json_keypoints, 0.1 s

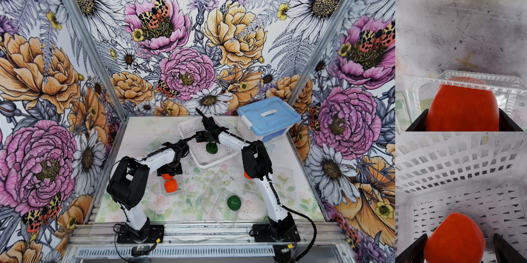R 531 17 39, 53 32 -78, 26 -94 -21, 78. L 277 210 48, 8 28 -96, 22 -94 -26, 78. Camera -133 58 886, 64 -1 -77, -1 -100 1
{"right": {"points": [467.4, -21.8, 133.1, 518.3, 63.2, 49.5, 543.7, -29.3, 28.6]}, "left": {"points": [267.2, 176.5, 162.4, 287.9, 163.7, 35.0, 266.8, 256.2, 60.1]}}

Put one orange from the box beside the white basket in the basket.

{"right": {"points": [469.2, -20.5, 132.7, 520.9, 64.9, 49.6, 546.7, -28.7, 28.8]}, "left": {"points": [273.6, 178.0, 147.5, 294.0, 164.9, 20.0, 273.7, 258.1, 45.4]}}
